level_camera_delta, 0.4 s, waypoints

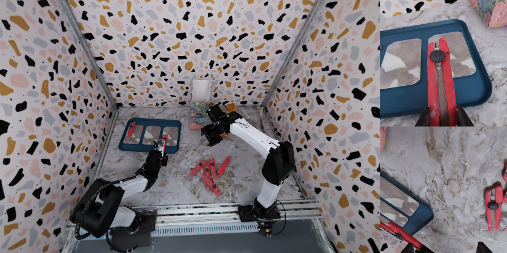R 105 723 477, -35 92 17, 48 33 -81, 60. L -139 790 443, 8 45 89, 98 11 -15, 28. Camera 882, 2 79 62, 100 -3 0

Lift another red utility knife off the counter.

R531521465489488489501 L438501538505494492472
